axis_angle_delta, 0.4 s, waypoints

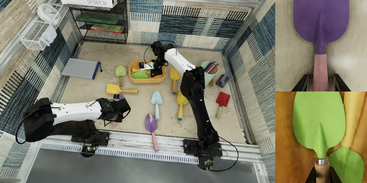R 441 -11 38, 1 27 -96, 99 12 5, 21. L 129 188 16, 30 0 -95, -4 -100 -1, 42. Camera -182 46 845, 51 3 -86, 9 -100 2

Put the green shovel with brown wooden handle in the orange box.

right position: 0.0 0.0 -0.2; rotation: -0.02 1.00 -0.01 0.5; gripper: 3.6
left position: 0.0 0.0 0.0; gripper: 0.0
